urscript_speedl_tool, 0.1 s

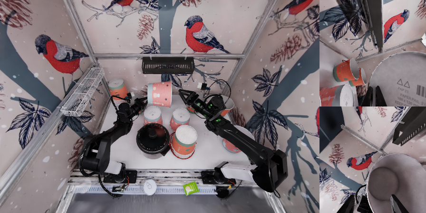R 116 439 482, -75 -19 64, 20 85 49, 49. L -80 552 551, 67 -12 73, 12 -96 -27, 3. Camera 849, 0 75 66, 100 0 0

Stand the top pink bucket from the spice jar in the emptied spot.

speedl(in_tool([-0.024, -0.019, 0.055, 0.01, -0.04, -0.02]), a=5) # right
rq_move(115) # right
speedl(in_tool([0.000, 0.000, 0.000, 0.00, 0.00, 0.00]), a=5) # left
rq_move(255) # left
